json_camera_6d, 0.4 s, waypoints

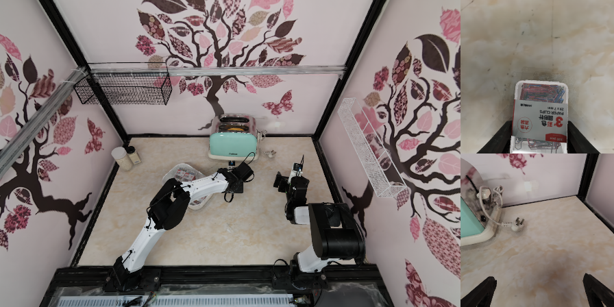R 270 102 938, 12 -49 87, 99 17 -4, 93. L 9 162 1004, 1 20 98, 100 -1 -1, 50. Camera 899, -1 -64 -77
{"right": {"position": [0.270, 0.102, 0.938], "rotation": [0.125, -0.857, -0.499, 0.985, 0.167, -0.040], "gripper": 0.093}, "left": {"position": [0.009, 0.162, 1.004], "rotation": [-0.004, -0.980, 0.201, 1.000, -0.005, -0.005], "gripper": 0.050}}

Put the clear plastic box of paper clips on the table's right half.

{"right": {"position": [0.270, 0.102, 0.938], "rotation": [0.125, -0.857, -0.499, 0.985, 0.167, -0.040], "gripper": 0.093}, "left": {"position": [0.005, 0.162, 1.011], "rotation": [-0.005, -0.983, 0.186, 1.000, -0.003, 0.011], "gripper": 0.068}}
